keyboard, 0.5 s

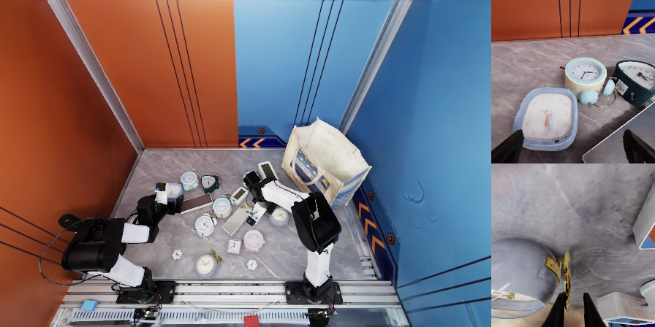R 102 843 456, 23 94 26, -76 0 65, 20. L -341 819 495, 16 40 90, 99 -2 -16, 94. Camera 901, 0 76 65, 100 0 0

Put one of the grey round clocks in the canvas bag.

R> d1 r17 x20
